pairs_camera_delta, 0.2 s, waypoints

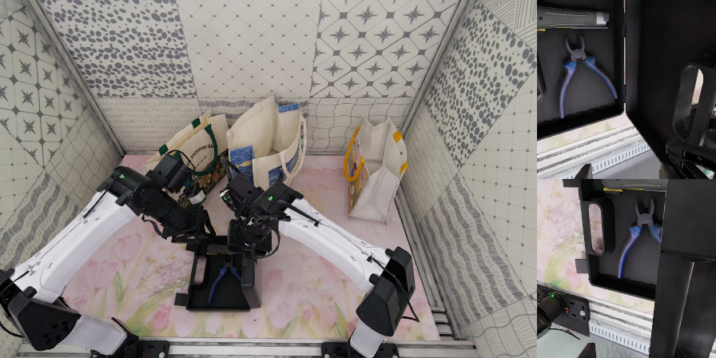R -73 181 714, -38 59 71, 92 24 30, 43. L -159 145 708, 48 57 67, 88 -30 -37, 43. Camera 885, -1 -63 -77

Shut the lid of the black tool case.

R: position x=+24 y=-11 z=-4 rotation rx=+1.4 ry=+2.9 rz=+0.1 grip=+1 | L: position x=+0 y=+0 z=+0 grip=-1
